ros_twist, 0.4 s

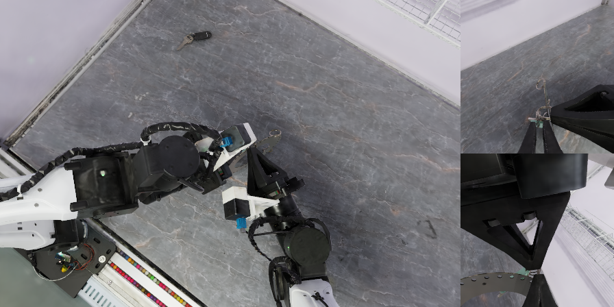R 328 69 176, 47 87 11, 53 -38 75, 2. L 320 101 188, 81 -32 -50, -45 -88 -17, 6. Camera 169 7 769, 22 16 -96, 58 -81 0

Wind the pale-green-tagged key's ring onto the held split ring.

right_twist: {linear: {x: 0.001, y: -0.001, z: 0.000}, angular: {x: -0.01, y: 0.00, z: 0.00}}
right_gripper: {position: 0.000}
left_twist: {linear: {x: -0.001, y: 0.000, z: 0.002}, angular: {x: 0.00, y: -0.01, z: 0.00}}
left_gripper: {position: 0.006}
